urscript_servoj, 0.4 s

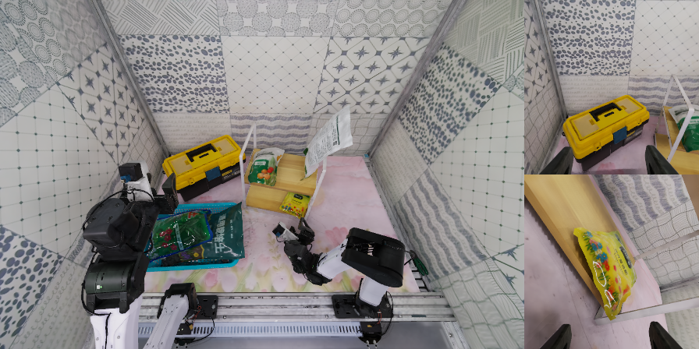R joints 62 101 23 51 63 -33, 279 -100 70, 97 -7 -23, 16 -54 83, 60. L joints 4 38 74 -40 4 1, 224 312 450, 100 0 -8, 0 -100 1, 60. Camera -114 62 878, 63 -2 -77, -1 -100 2
servoj([1.0743, 1.7711, 0.3945, 0.8902, 1.1026, -0.5793]) # right
rq_move(88) # right
servoj([0.0652, 0.6701, 1.2974, -0.6916, 0.0671, 0.0119]) # left
rq_move(90) # left

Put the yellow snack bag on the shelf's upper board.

servoj([1.0811, 1.7953, 0.3728, 0.9018, 1.1190, -0.5711]) # right
rq_move(88) # left
